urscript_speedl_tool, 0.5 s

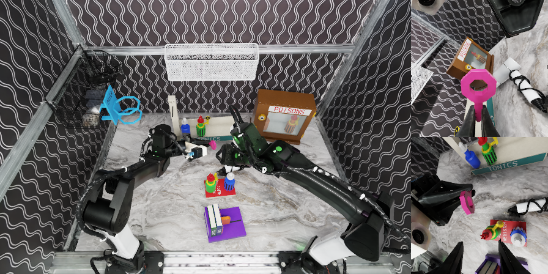R 62 640 422, -47 73 49, 88 46 15, 43. L 2 673 504, 94 16 31, 8 77 -63, 8. Camera 888, -1 78 62, 100 1 0

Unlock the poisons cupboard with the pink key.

speedl(in_tool([0.020, -0.039, 0.002, -0.06, 0.29, -0.49]), a=5) # right
rq_move(140) # right
speedl(in_tool([0.000, 0.000, 0.000, 0.00, 0.00, 0.00]), a=5) # left
rq_move(255) # left
